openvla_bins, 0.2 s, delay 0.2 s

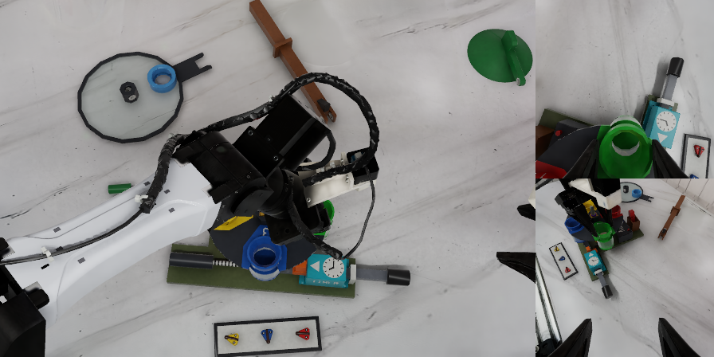R 287 64 666, -67 -13 73, 52 -78 34, 59. L 64 41 775, 49 24 84, 24 89 -39, 44. Camera 853, 1 -41 -91

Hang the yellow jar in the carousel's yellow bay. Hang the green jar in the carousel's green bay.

128 128 128 128 128 128 166 127 129 131 128 128 128 0
